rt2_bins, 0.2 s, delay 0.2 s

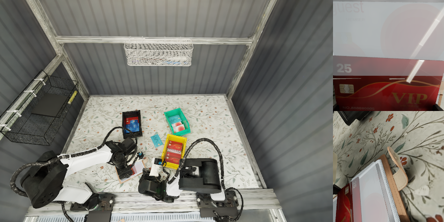R 148 65 23, 74 48 -48, 6 -75 -66, 0. L 154 170 27, 0 -1 -100, -89 -45 0, 85. Camera -131 -49 871, 64 -2 -77, -2 -100 0

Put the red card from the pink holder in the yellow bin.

0 128 129 128 128 128 128 255 128 128 128 128 127 128 36
